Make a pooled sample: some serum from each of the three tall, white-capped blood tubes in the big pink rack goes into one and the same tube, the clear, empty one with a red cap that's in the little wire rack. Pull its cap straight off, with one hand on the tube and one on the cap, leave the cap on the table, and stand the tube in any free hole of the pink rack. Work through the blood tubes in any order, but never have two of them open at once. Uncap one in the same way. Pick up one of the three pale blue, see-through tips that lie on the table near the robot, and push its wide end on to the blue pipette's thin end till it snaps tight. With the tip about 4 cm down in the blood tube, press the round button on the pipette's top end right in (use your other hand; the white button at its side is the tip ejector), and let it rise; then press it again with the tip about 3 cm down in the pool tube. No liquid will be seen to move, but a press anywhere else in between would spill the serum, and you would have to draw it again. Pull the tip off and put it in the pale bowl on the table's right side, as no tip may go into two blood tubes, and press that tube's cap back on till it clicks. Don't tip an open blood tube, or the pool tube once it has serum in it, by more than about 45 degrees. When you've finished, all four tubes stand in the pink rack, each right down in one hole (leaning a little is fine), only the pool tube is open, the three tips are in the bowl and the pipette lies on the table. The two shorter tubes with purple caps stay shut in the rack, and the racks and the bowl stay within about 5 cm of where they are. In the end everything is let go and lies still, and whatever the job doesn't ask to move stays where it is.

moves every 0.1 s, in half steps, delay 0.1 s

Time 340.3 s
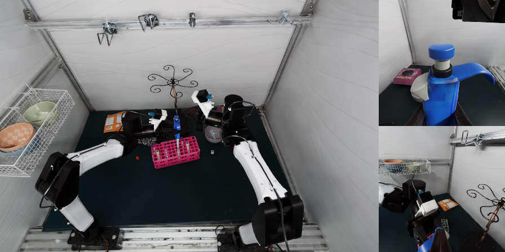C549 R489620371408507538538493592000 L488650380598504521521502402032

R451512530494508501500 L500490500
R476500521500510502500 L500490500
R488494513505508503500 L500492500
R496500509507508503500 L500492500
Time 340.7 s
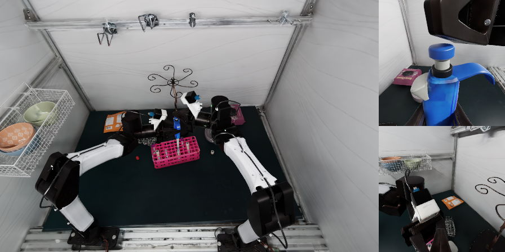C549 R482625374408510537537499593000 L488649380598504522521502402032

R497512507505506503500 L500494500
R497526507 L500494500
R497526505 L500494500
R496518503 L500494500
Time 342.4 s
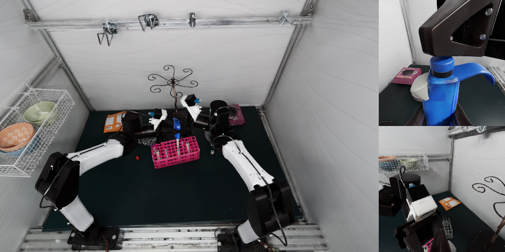C549 R481628375409507540540497591000 L488650381597504522522501402032

R500492498 L502492500
R499486496498498498500 L500492500
R499476496 L500494500
R499466496 L500494500
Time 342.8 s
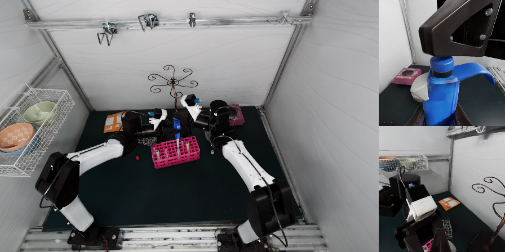C549 R481628375409508541541498591000 L488649380598504522522501402032

R503460493
R506456489502496500500
R530456478504494501500 L500508500
R555452469506496501500 L500508500
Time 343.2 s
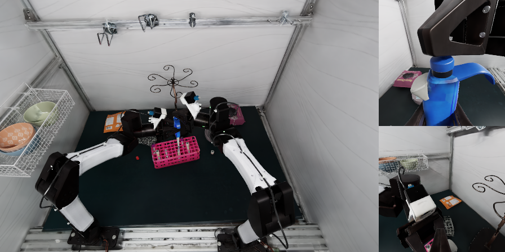C549 R481626374409510540541501591000 L489647380598502521521503402032

R576450460511496502500 L495494493500498500490
R585452456513498502500 L491478487504498499490
R565482460511496496500 L485458478507498496490
R545506469511494492500 L482442471511498494490
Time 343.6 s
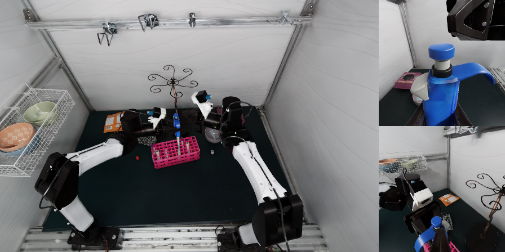C549 R492623371410511543543502590000 L488645380598501521521505402032

R514544479507492486500 L477440468511500494490
R496568489507494482500 L473450469511502496490
R483582495506494480500 L451482487
R478584500508496480500 L428508506501498504490
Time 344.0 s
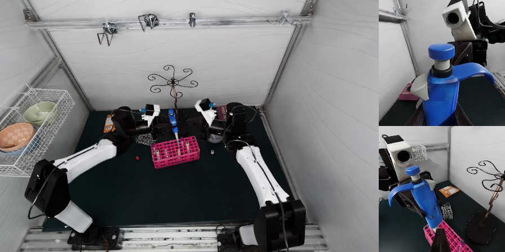C549 R495633368411519541543503590000 L486633375598493519520514403032

R475586507508496480500 L409526524499494504490
R474592513506498480500 L406538529497492507490
R477586517505498483500 L436552517493498505490
R479576516507498484500 L462560506491500506490
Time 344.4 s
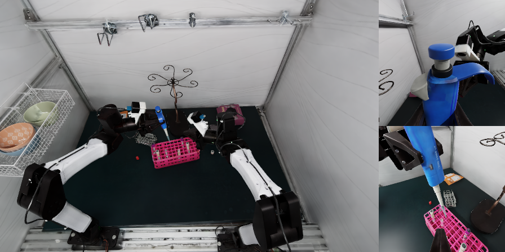C549 R491648367412529539541502591000 L474631379597492522523517404032

R483554518512498487500 L486564501489502506490
R485540519512498489500 L495566505485500507490
R487522519515498493500 L495566517483498507490
R487512519516498497500 L496574523479496508490
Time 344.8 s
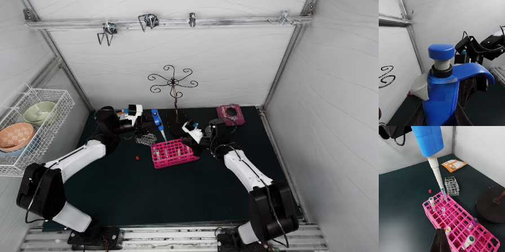C549 R488664367416540536541504591000 L470634379598492520521519404032

R491498516516496499500 L496572523479496506490
R493486516515496503500 L496562519481496506490
R495478517515496503500 L493552514483496505490
R495476515515496505500 L492548512483496505490
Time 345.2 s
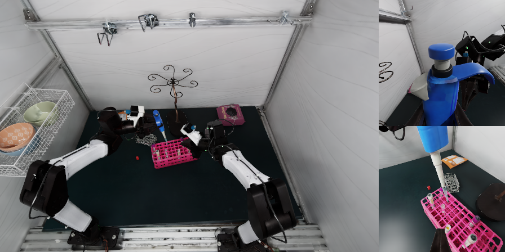C549 R488668367417542536541503591000 L471638380598493520521518404032

R495476515515496505500 L492548512483496505490
R495476515515496505500 L492548512483494505490
R495480513513496504500 L494544511483496505490
R496482509509496502500 L496532509487496505490
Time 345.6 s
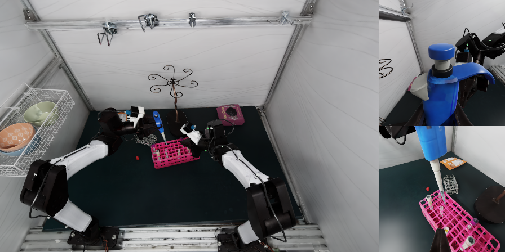C549 R487667368417541537541500591000 L470641380598494520521515403032

R497482505507498503500 L499518506491498504490
R499482504 L498508502
R498484502
R500488502
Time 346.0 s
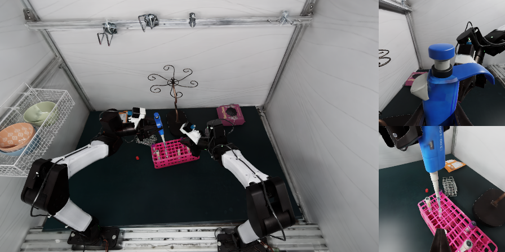C549 R487666369416539538540498592000 L470644381598497521521510403032

R500494500
L500496500
L500494500
L500496500
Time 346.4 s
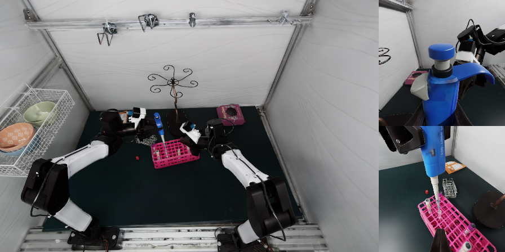C549 R487665369416538538540497592000 L470644381598498522522510403032

L500496500
L500494500
L500496500
L500496500
L501502504
L502510508498500500490
L502516512
L503522514494498501490
L502516512
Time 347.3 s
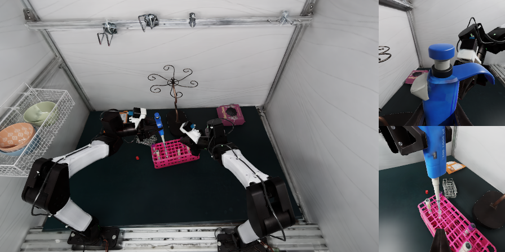C549 R487665369416538538540497592000 L470646382598499522522509403032

L501506506
L501502504
L501502504
hold
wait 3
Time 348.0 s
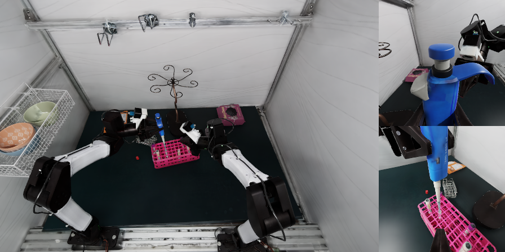C549 R487665369416538538540497592000 L470648383597500523523508403032

hold
hold
hold
hold
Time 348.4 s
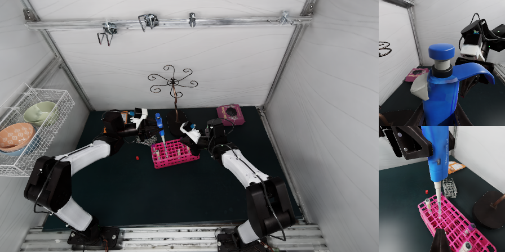C549 R487665369416538538540497592000 L470648383597499523523508403032

hold
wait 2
R494478501501500504500 L501510504
R489454504504500509500 L502520508496500501490
R477402509508500519500 L502528512492500502490
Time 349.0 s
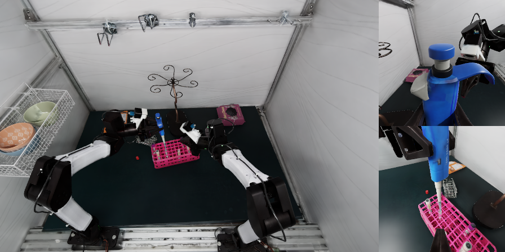C549 R487665369416538538540498592000 L470648383597499523523508403032

R466358513513498526500 L502532512491500504490
R454326513517496533500 L501520506494500501490
R449316508518496537500 L500510502
R441340512513496534500
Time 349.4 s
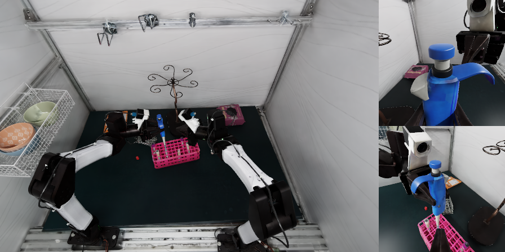C549 R483648372413528541542497591000 L471652385597501523523504403032

R436364517510496531500
R424426529504498522500
R415490546498500513500
R424538550493504504500
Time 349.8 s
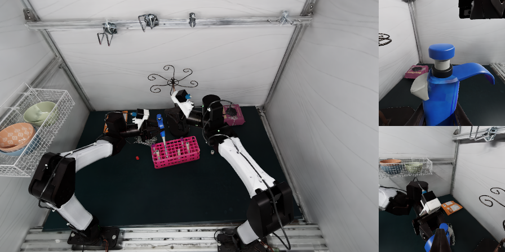C549 R474621372408508539539494592000 L471652385597501523523504403032

R440546549492506502500
R466532535498506502500
R483516526505506503500
R489518518507504503500
